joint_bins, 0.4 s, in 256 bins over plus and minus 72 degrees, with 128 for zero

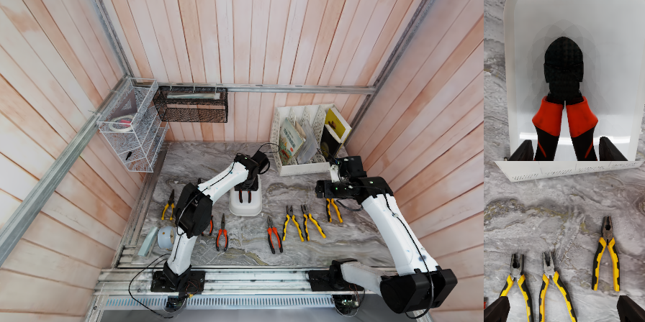R joints 7 68 70 -62 4 5, 284 -284 214, 49 0 -87, 0 -100 0, 85. L joints -40 119 105 -66 -12 -39, 360 46 107, 26 5 -96, 2 -100 -5, 50. Camera -121 73 892, 63 -1 -78, -1 -100 1

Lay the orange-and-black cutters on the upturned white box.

128 128 128 128 128 128 245 130 132 127 134 129 131 25
